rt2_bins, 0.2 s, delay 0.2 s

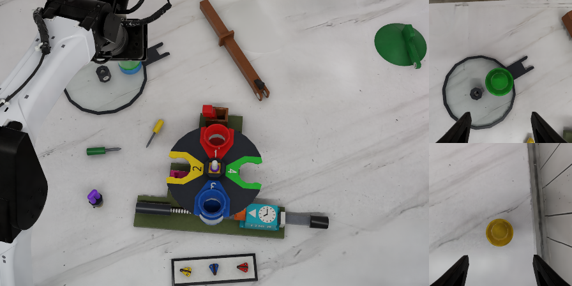R 223 -487 112, 50 -3 -87, -5 -100 0, 72. L 511 176 127, 46 1 -89, 0 -100 -1, 65. Camera -10 16 853, 41 -1 -91, -1 -100 1

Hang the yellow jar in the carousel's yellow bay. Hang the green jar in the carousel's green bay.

0 128 128 128 128 128 128 55 128 128 128 128 128 128 74
